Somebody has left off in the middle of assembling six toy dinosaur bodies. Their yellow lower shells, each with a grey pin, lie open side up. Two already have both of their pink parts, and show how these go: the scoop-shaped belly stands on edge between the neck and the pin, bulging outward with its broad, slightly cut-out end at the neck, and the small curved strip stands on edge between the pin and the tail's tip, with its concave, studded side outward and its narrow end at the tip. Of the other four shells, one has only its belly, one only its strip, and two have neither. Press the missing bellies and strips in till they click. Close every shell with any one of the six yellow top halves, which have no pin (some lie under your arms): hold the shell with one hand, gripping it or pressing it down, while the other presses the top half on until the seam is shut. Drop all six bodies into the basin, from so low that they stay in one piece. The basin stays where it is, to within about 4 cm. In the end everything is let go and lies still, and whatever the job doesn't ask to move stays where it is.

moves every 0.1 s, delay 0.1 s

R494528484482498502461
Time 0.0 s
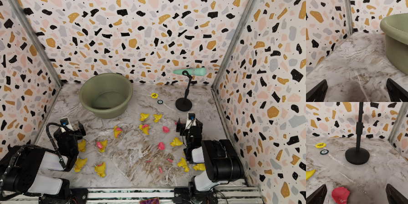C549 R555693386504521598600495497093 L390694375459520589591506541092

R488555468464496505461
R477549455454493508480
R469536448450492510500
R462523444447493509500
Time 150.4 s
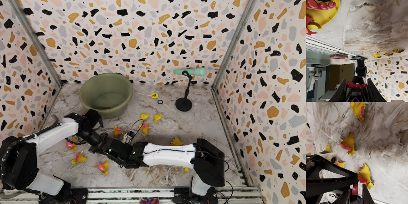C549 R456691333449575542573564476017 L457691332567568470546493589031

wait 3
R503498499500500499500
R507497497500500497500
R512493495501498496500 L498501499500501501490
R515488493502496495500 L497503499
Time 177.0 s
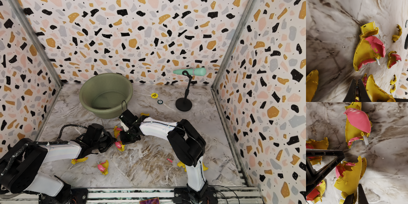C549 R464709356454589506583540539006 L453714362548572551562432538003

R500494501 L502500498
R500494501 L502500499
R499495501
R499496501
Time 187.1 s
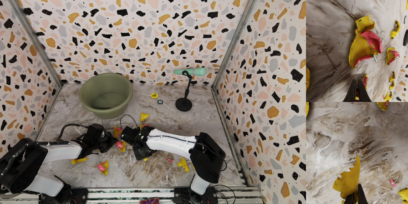C549 R495703338502598522593490536005 L455713362551571549562430535003

R545508520521489442496
R524506533520487447496
R508498536517489460496
R504491531513491470496
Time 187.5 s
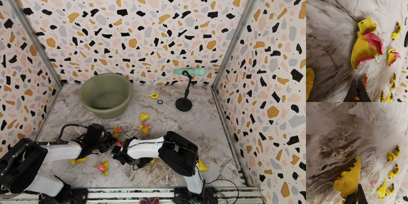C549 R502714340546578542569439539005 L454714362549571550563431536003

R511484519508495479496
R517482510504497484496
R521482504502498486496
R521482503501499486496
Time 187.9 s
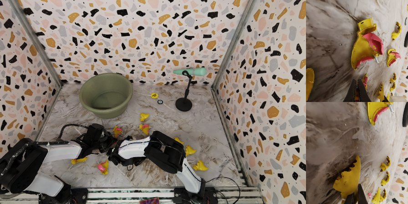C549 R499715346551569550560429537005 L454714362549571550563431536003

R521482503501499486496
R521482503501499486496
R520483502501499487496
R518485500500499488496
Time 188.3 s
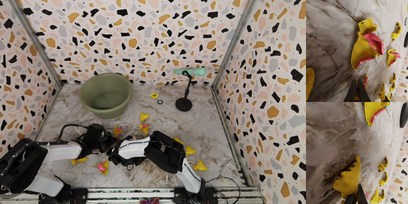C549 R500714347552567552558427536005 L454714362549571550563431537003

R516488498499500490496
R513491497498500492496
R511494497497500494496
R508496498498500496496
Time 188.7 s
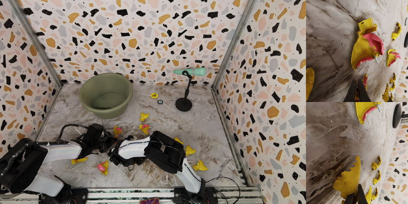C549 R502711347556563553553423536005 L454714362549571550562431537003

R505498499498500497496
R503499499
hold
hold
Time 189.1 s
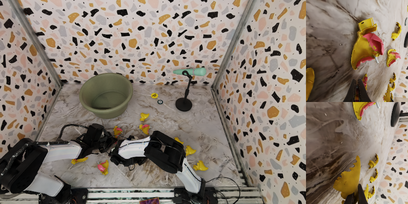C549 R504710346558562552550422536005 L454714362549571550562431537003

hold
hold
R500503500500500498496
R501504500501500496496
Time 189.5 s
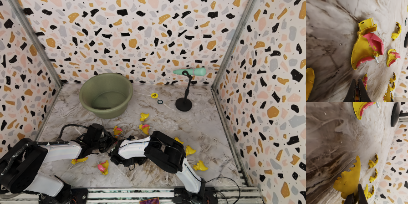C549 R504710346559562552550422537005 L454714362549571550562431537003

R499511500501500493496
R497517500501500492496
R497515500501500494496
R498510499501500496496
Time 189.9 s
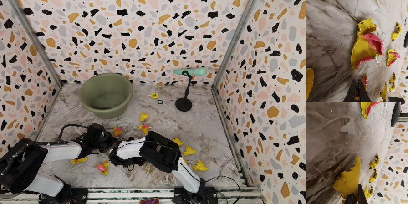C549 R504714347563558552544419538005 L454714362549571550562431537003

R498503499502500499514
R497501499502500500511
R498501499501500500508
R498501499
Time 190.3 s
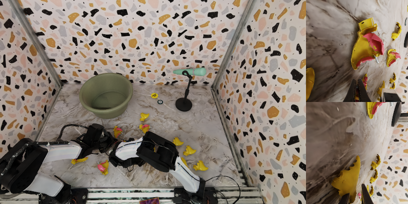C549 R504715347564557551543418538016 L454714362549571550562431537003

R498502498
R498502498
R498501499
R499501499
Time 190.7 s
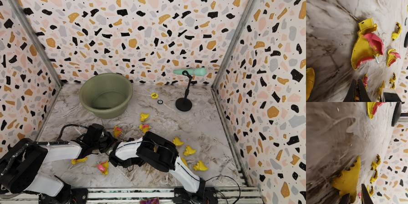C549 R504716347564557551543418537015 L454714362549571550562431537003

hold
hold
hold
hold
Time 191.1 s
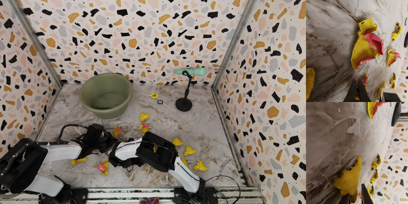C549 R504716347564557552543418537015 L454714362549571550562431537003

hold
hold
L500500500500500500514
L500500500500500500514
L500500500500500500510
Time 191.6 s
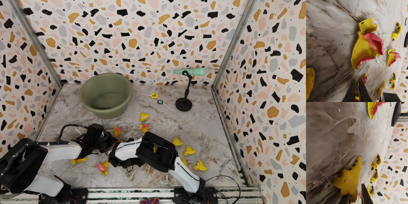C549 R504716347564557552543418537015 L454714362549571550562431537011

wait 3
R501499497
R501498495500502499500
R499496491
R497495489
